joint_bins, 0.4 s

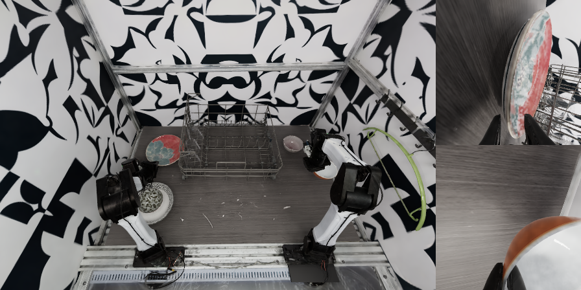R joints -10 106 83 -63 13 -17, 348 -412 97, 3 -25 -97, 9 -96 25, 4. L joints 26 105 42 26 33 -66, 422 391 45, 81 -24 -53, 51 -15 85, 24. Camera -120 67 885, 63 -1 -78, -2 -100 0

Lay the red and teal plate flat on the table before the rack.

128 128 128 128 128 128 0 127 129 127 129 128 128 70
